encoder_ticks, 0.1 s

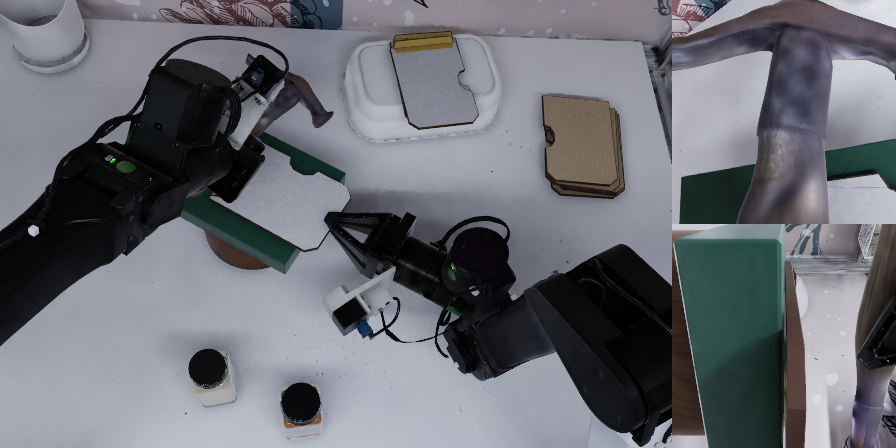R joints 27 114 34 80 -32 -92, 351 -21 126, 50 87 -1, 1 1 100, 5. L joints -27 95 75 -20 -5 16, 426 94 194, 70 -27 -66, -55 -79 -27, 31. Camera -12 4 833, 45 -3 -89, 1 -100 4
2358,3347,2430,2953,1686,1006,5,1736,3129,2896,1816,1989,2232,31

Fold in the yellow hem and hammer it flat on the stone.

2358,3347,2430,2953,1685,1006,0,1756,3078,2764,1989,1985,2363,1
